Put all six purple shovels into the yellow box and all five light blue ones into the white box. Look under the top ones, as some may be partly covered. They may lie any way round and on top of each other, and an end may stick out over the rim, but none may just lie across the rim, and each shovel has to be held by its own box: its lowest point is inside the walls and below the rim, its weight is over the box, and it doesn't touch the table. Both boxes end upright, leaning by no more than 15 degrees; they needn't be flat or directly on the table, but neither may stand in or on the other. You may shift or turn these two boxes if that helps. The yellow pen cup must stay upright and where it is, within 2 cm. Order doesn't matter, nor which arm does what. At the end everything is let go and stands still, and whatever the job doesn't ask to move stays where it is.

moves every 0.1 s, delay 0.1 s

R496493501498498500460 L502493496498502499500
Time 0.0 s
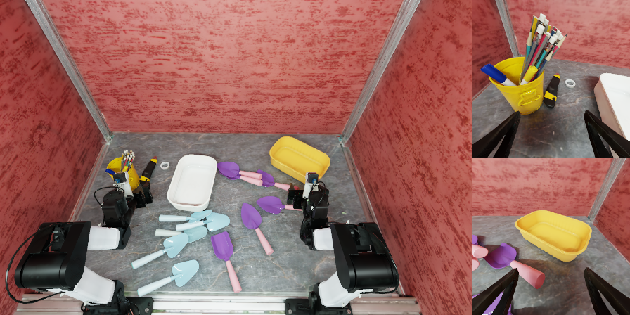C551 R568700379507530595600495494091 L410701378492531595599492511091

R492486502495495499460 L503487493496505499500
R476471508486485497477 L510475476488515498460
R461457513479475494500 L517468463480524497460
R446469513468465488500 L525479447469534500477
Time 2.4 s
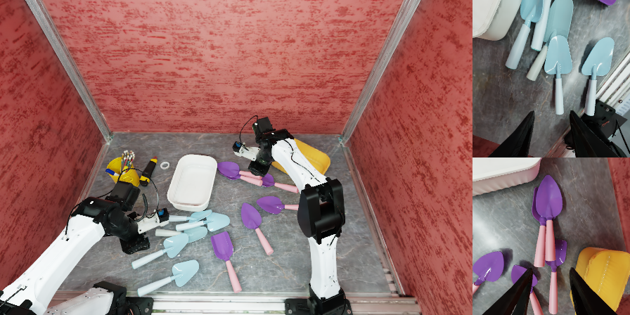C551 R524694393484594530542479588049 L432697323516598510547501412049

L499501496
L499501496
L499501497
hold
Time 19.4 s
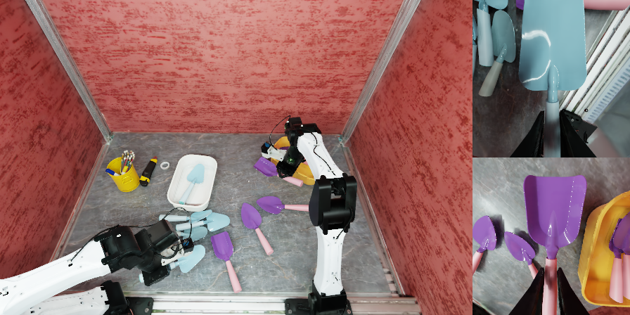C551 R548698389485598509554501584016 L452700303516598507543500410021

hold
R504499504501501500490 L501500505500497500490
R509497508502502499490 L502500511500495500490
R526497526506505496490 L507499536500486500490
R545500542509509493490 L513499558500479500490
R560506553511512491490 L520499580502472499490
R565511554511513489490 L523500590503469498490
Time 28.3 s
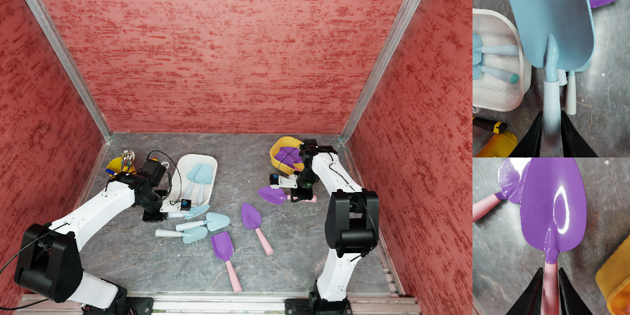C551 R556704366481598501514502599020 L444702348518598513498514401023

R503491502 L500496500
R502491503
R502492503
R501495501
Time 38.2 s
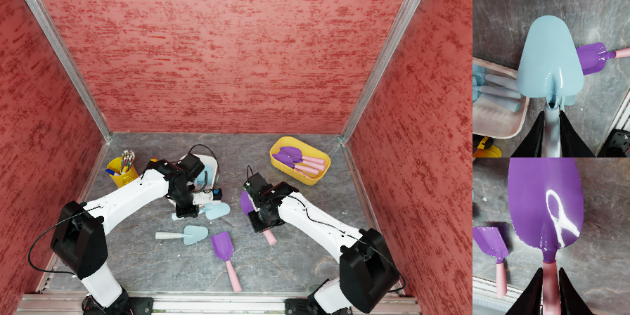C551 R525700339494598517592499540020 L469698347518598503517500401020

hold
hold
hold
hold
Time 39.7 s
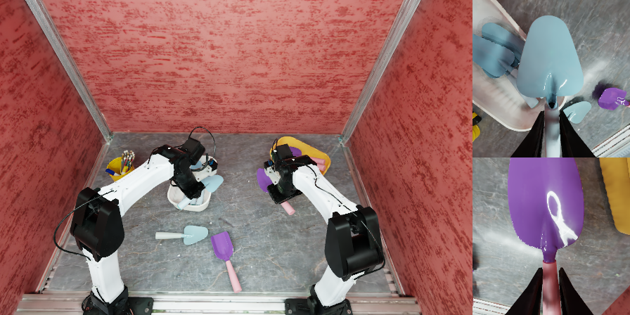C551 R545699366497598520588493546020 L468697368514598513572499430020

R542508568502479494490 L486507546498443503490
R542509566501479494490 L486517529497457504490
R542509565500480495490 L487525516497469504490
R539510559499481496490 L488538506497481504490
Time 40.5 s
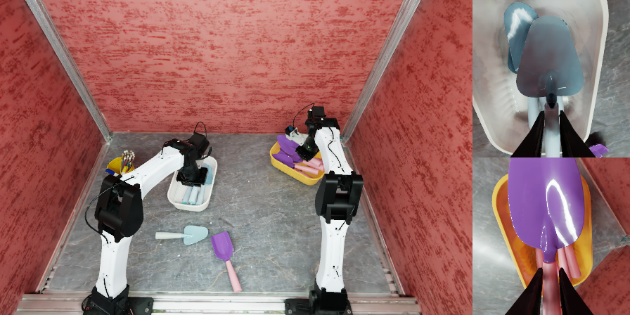C551 R573698412501595531570477567020 L466708381505599514598497483020

R497546497494494501490 L495522509502497503490
R496547497495497502490 L494517507502497503521
R496543499497498502490 L493517505500497503521
R496528504 L492511503499498504518
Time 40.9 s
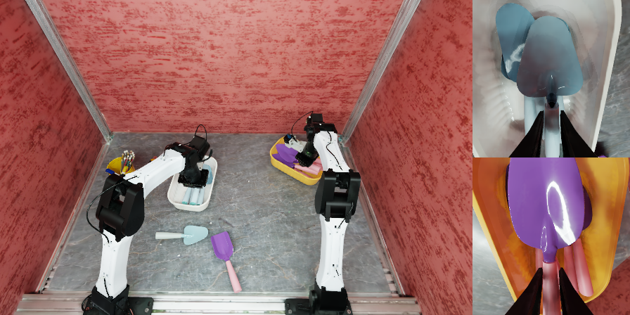C551 R574708410500597525567481572020 L467711383506598517599497484031

R496522504 L492504502499498504500
R497517503500499501521 L489483495499504504508
R496517500499499501521 L487462490500509504508
R496509498498499502518 L479450472500525504505
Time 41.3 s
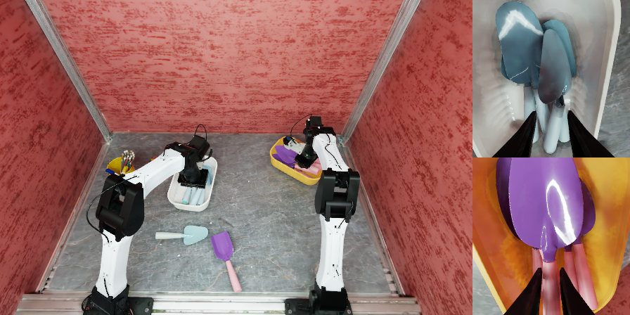C551 R574711412500596527566480572031 L466710382506599516598497482045

R496501496497500502500 L473442458502539502500
R488477485497501502509 L467455443502551502500
R481455474497503502509 L466476436500559503500
R464451448496506503505 L468497434498563504500
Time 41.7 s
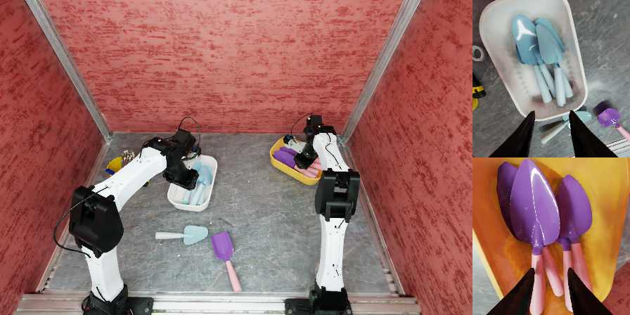C551 R574709411500596527566480572046 L459692370511598517587499450048

R451447429497509504500 L471506436498566504500
R440464414496511504500 L473507439499564502500
R439483414496513504500 L475503442500562501500
R444502417495516504500 L481503454500551500500
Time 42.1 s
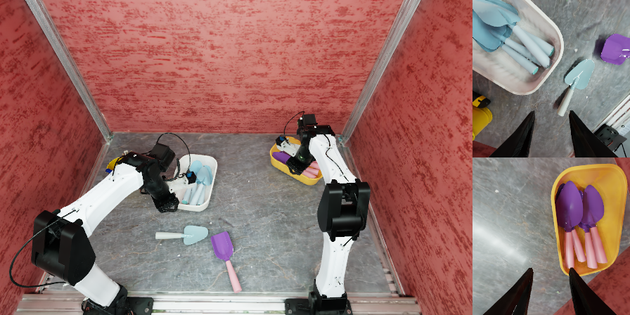C551 R559692389498597524570484570048 L448692351515599507543500410048

R448510421495518503500 L487506464499541500500
R448508423497519503500 L494513477498527500500
R448503424499519503500 L498519485497517500500
R449502423499520504500 L499517491498509500500
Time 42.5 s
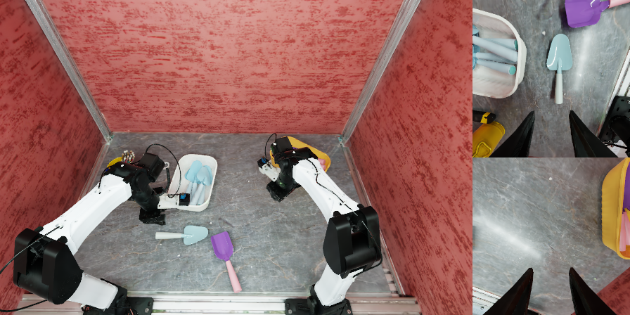C551 R539692361497598519576490564048 L445693341517599502507500400048

R451503422498521504500 L501514496499505500500
R453506420497522503500 L501509499500503499500
R454507418496523502500 L501506499
R457508419496524502500 L500505498
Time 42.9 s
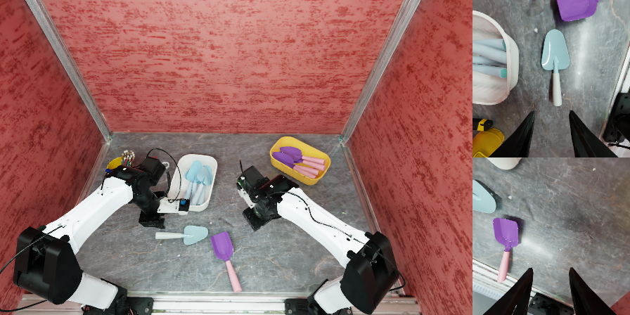C551 R519691335492598520582495558048 L444696340517599500502500400048

R460508421496525501500 L500505497
R470509436498524500500 L500505496
R478510450499523499500 L500505496
R489515476500519498500 L500504497
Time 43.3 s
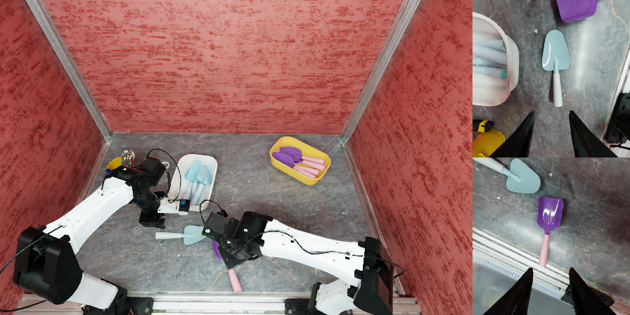C551 R503691309490598516587501549048 L445697340517599500502500400048

R495519494501515498500 L500502499
R500519503502511498500
R502519504502507498500
R503517503502505497500
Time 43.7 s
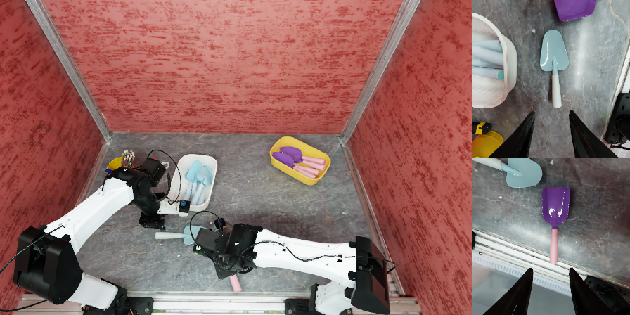C551 R499693304491598516592502538048 L445697339518598500501499400048

R504515503502503496500
R504513503502503496500
R505512502502503495500
R506512502502502495500
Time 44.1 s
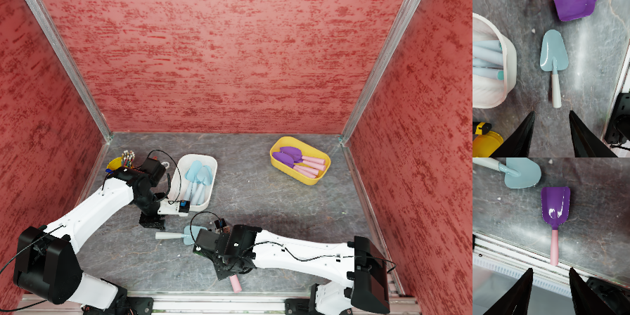C551 R499694304491598516593503537048 L445697339518598500501499400048

R506512502501502495500
R505510502501502496500
R503506501
R501502500
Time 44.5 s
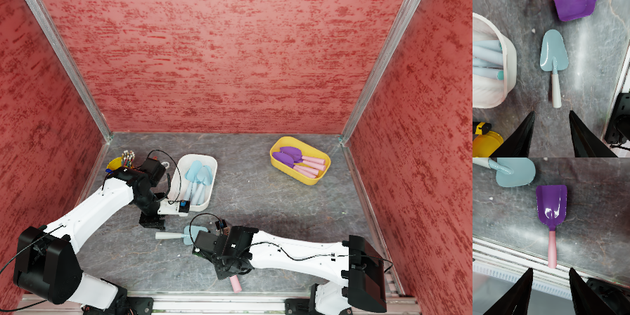C551 R500697305494598517594499535048 L445697339518598500501499400048

hold
hold
hold
hold
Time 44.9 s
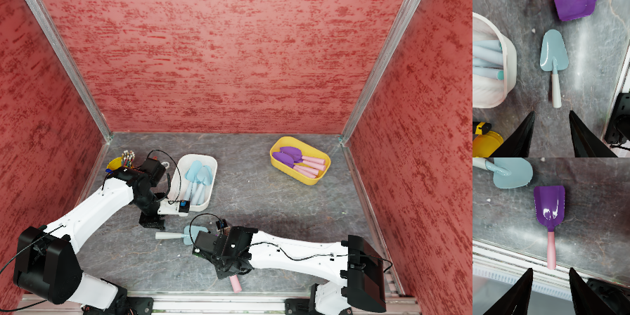C551 R500697306495598518594499534048 L445697339518598500501499400048

R500505500 L501506497500498501500
R500510501 L502512495500496501500
R499525504500499500500 L504527493500494500500
R496537506 L507536495502493500500
R493545508 L511542500503494500500
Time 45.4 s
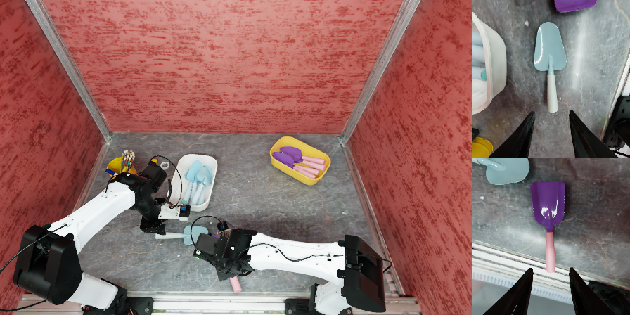C551 R501702305496598518594497534048 L444704336516599496504496400048

R490545511500498503500 L514543507505496499500
R487535511501498505500 L514537513506497499500
R486527510501498506500 L512534513505497499500
R486516508501497506500 L509521513505497499500
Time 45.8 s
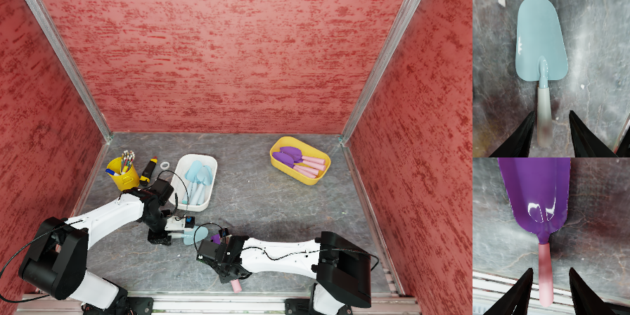C551 R502717307499598517594495534048 L446718334516599496506495400048

R489510506500497505500 L507511512505498499500
R492507504500498503500 L505504510504498500500
R494506502 L504502506
R496507501 L502503503501499501460
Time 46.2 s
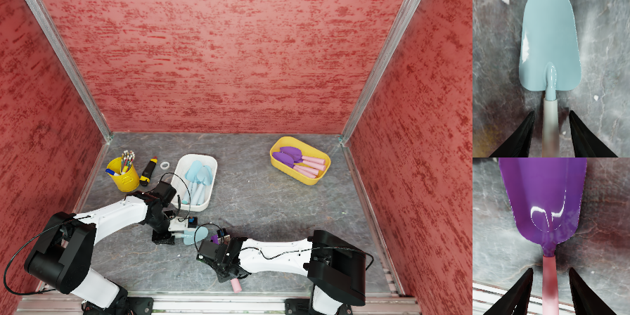C551 R500721309495598519594498534048 L448722336518598500508498400048

R498507501 L501504502501499501460
R499505501 L501503501500499501473
R499503501 L500502500500500502480
R499503501499498500460 L500499500500500502480
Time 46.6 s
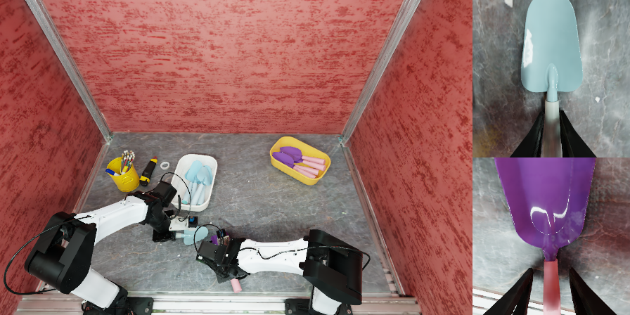C551 R499722309495598519594498534048 L448722337518598500508499400021

R499503500499498500460 L500496500500500502480
R500502500498498500472 L500479501
R500501499498498500481 L500463501
R501498499498498500481 L501445502
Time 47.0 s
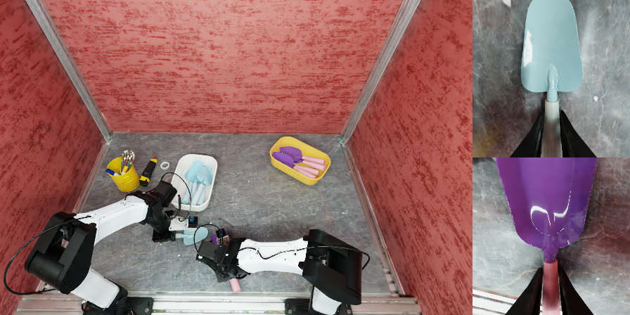C551 R499723310494598519594499535020 L448720336518598499508498400021

R501495499498499500481 L500434501
R501480499 L498445496
R501465498 L496460492498499502490
R499446499 L494480489496499503490
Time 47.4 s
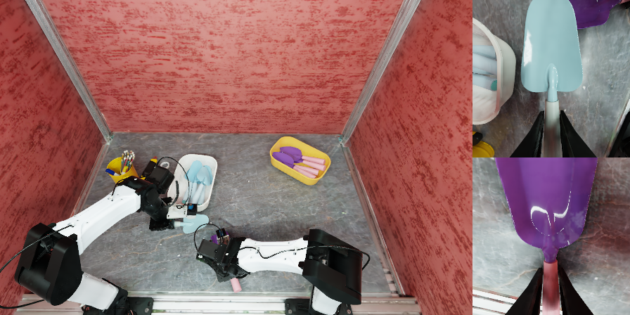C551 R499722310496598518594498535020 L450703339519598503508502400021

R497432499 L495489491497499503490
R500442498 L497491495
R506458496 L499490499
R510478495498499497490 L500490501
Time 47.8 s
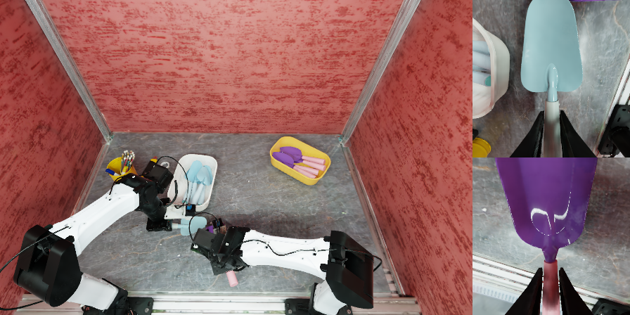C551 R496705310492598519594501535020 L449702337517598499508497400021

R508487496498499497490 L500490502
R503489498 L500492502
R499488499 L500494501
R498489500500499503490 L500497500
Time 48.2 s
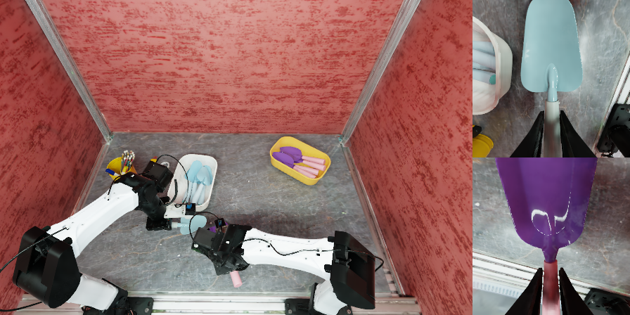C551 R499704309497598518594497535020 L449700337517599500509499400021

R497489500500499503490
R497490500500499503490
R497491500
R499495500
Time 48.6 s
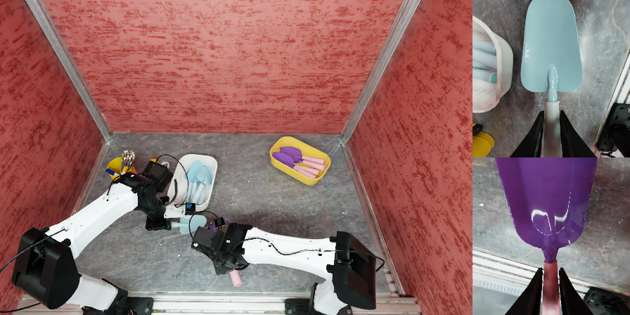C551 R499702309495598518594498535021 L449699337517599501509499400021

hold
hold
hold
hold
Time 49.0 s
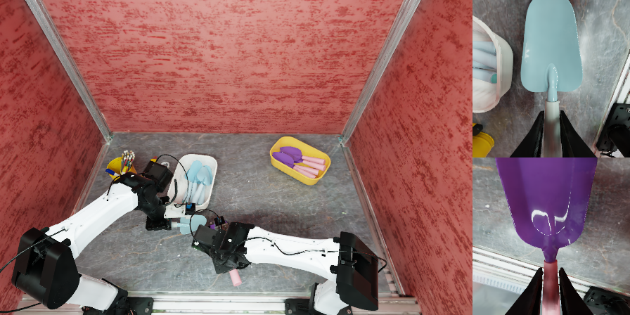C551 R499701309494598518594499535021 L449699337517599501509499400021

R503500504500499499490 L501500505500497499490
R507499509 L501500509500494499490
R521498528501496497490 L503501527500480499490
R533497544501493496490 L505503543500467500490
R546498560502489495490 L506506562499452500490
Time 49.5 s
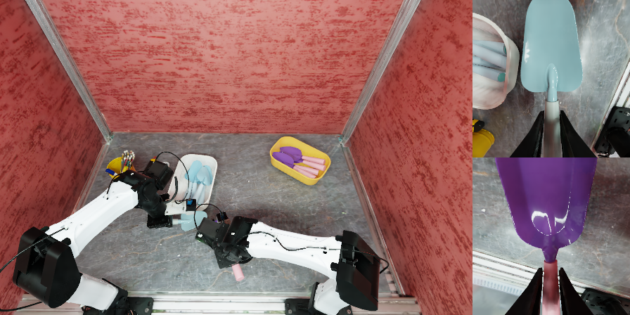C551 R502700315495598518594499535021 L450698340517598503518500402021

R553502565502485493490 L505507572499442500490
R554505566502482492490 L504506576500436500490
R552506566502480492490 L503506577501434500490
R548506569502478493490 L502506569500438500490
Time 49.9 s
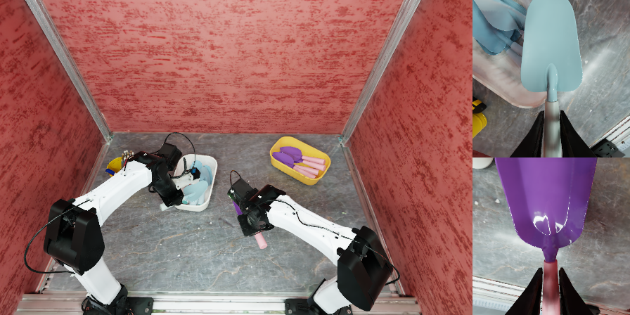C551 R521698338500598520592493538021 L453698362513599511565500424021

R544506574503478494490 L500508563500441500490
R543504577504478495490 L496516543498454501490
R543504578505478495490 L493524526497466501490
R543504578505478495490 L490537510496479502490
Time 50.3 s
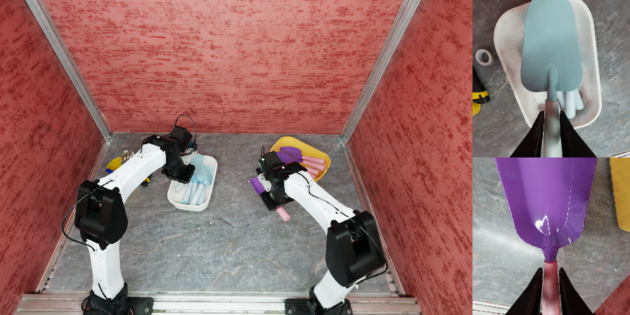C551 R540699361504598522586486549021 L457698381509598519594499465021

R544505578505479495490 L491544505497487502490
R544506578504480495490 L492546504498493502490
R545507578504481495490 L493546504499496502490
R545508576503481496490 L494536507500497502490
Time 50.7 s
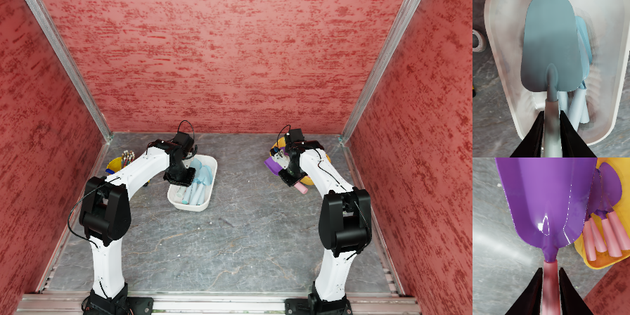C551 R558698386506596528577478560021 L456706381506598517597498477021

R545510572502482496490 L495527506
R538512560501484497490 L495521506500498502520
R531514549499485497490 L494520503499499502520
R516525528497488499490 L493514501498499503517
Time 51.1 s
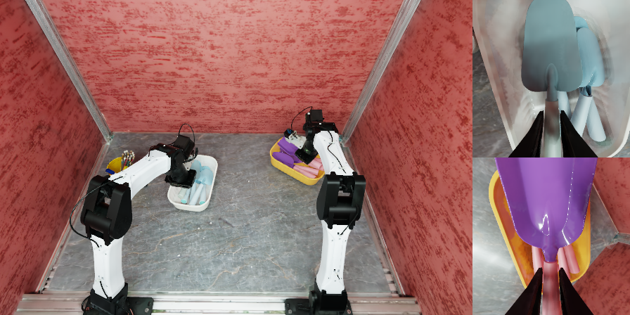C551 R575697411507593535568469567021 L456710383506598519598498478031

R505534514496491500490 L493507500498499503500
R496542500494494502490 L482486495498496503509
R494544501496496502490 L472464491498493503509
R494538503498497502490 L449453484499487502500
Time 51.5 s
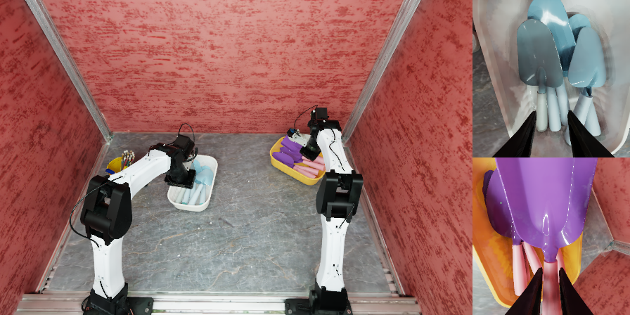C551 R579702416506594534562469572021 L455708382505598517598498479046

R495530505 L430448477500483502500
R495519508501499502521 L426464472500482502500
R495515508501499502521 L430488467497483503500
R495509505500499502518 L454508473494489503500
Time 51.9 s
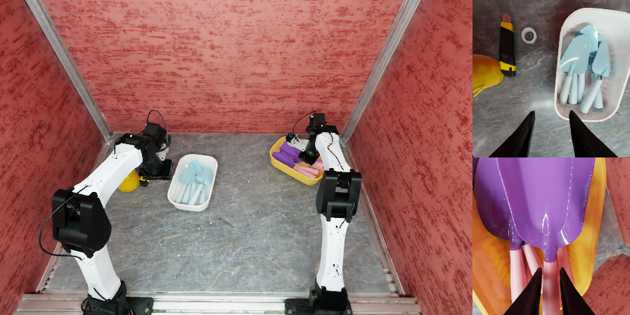C551 R579707416506594533561470573031 L435691378503597523600498496048

R494504504 L472514482494494503500
R499486497498500504509 L488511492497498502500
R504470489496501505508 L493508495
R516468471491503508500 L495506497
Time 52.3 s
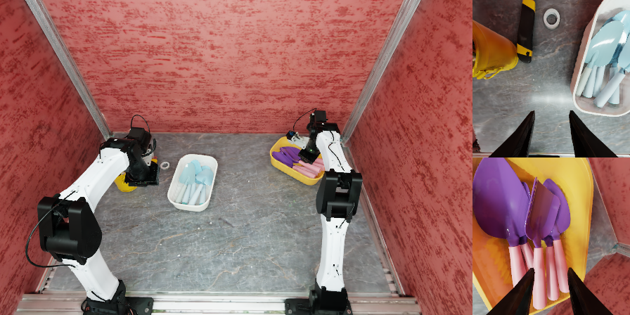C551 R579702416506593535561469573046 L427692373501598518600499503048

R527476453486505510500 L495504498
R529495444482506512500 L495504498
R525499443483505512500 L495504499
R510497460489502510500 L496502500
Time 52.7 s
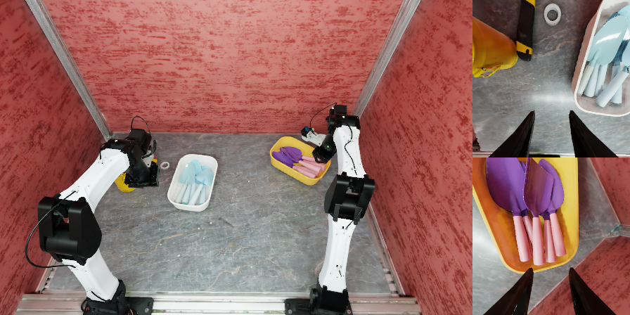C551 R591694406502597526568480570048 L426693372500599517600499504048

R498497474494500508500 L497500501
R491499487497498506500
R490502492498498505500
R489502497499498504500
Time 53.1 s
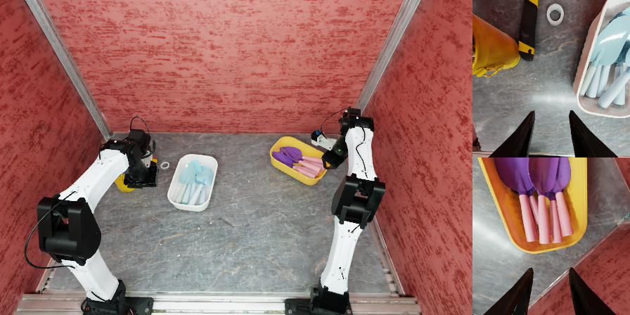C551 R594693398497598520571488569048 L426693372499598518600500504048

R490501498499499503500
R491500498499499503500
R491500498499499503500
R493500498
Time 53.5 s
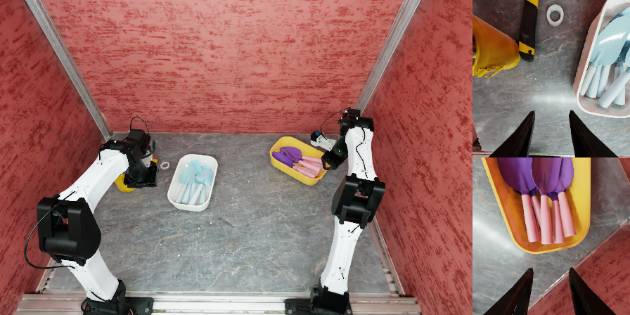C551 R594693398496598519571489570048 L426693372499598518600500504048

R495500499
R497500499
hold
hold
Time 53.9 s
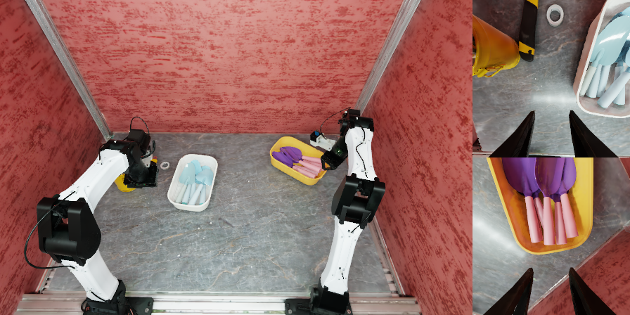C551 R593693397494598519571491570048 L426693372499598518600500504048

hold
hold
hold
hold
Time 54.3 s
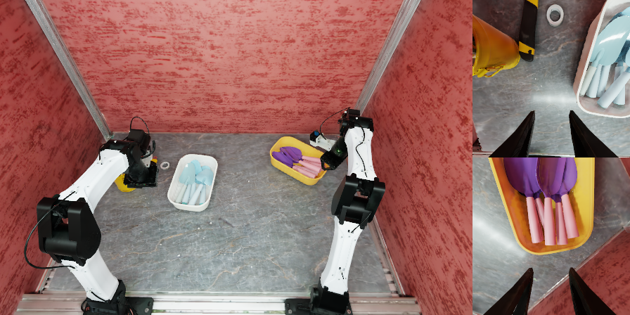C551 R592693397494598519571491570048 L426693372499598518600500504048

hold
hold
hold
hold
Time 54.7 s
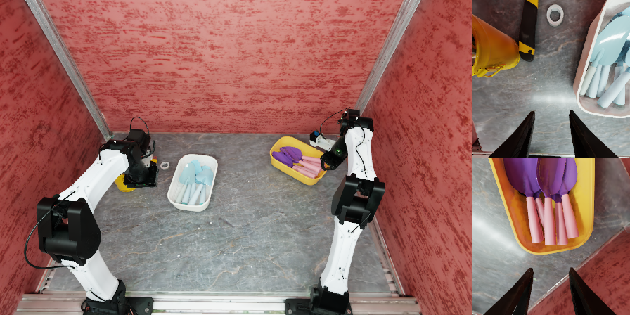C551 R592693397494598519571491570048 L426693372499598518600500504048

hold
hold
hold
hold
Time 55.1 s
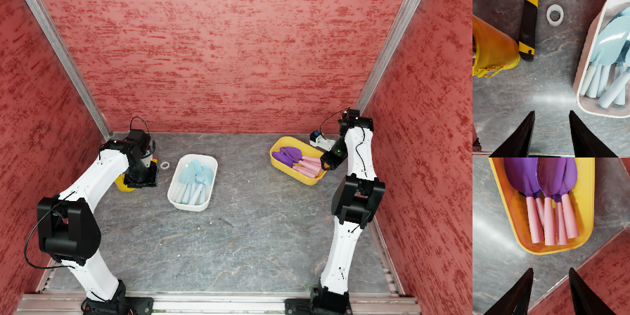C551 R592693397494598519571491570048 L426693372499598518600500504048

hold
hold
hold
